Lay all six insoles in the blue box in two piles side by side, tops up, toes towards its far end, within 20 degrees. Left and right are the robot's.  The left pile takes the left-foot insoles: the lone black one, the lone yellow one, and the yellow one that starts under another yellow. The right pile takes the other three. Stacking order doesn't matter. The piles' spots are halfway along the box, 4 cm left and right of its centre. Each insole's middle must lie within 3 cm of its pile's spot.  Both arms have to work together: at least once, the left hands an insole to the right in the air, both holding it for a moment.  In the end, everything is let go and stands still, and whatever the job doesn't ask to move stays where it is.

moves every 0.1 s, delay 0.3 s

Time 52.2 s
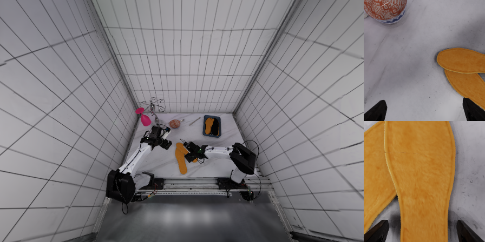C550 R515722337471591529573501569085 L467690353534582546581499441093

R502513499
R503513498498501497500
R504513498498501497500
R504513497498500497487
R504513497498500497487
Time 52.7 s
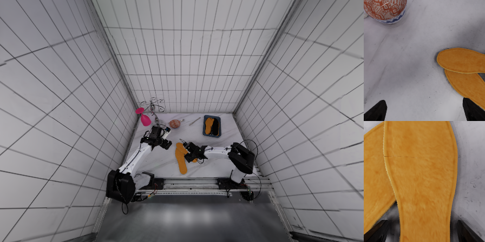C550 R514724338470590531573501568085 L467690353534582546581499441093

R504512496497500497460
R505512495497500497460
R506512494496499496460
R507512493496499496460
R507504493496499496460
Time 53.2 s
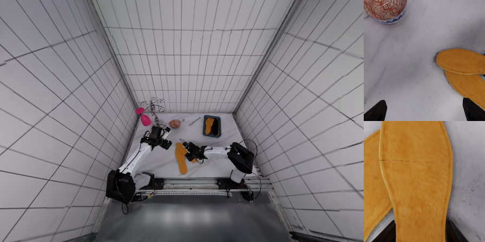C550 R513724339469589533574500568059 L467690353534582546581499441093

R507495494496499496490
R508480496496499496490
R508464498497499497490
R512454504498499498490
R513446511
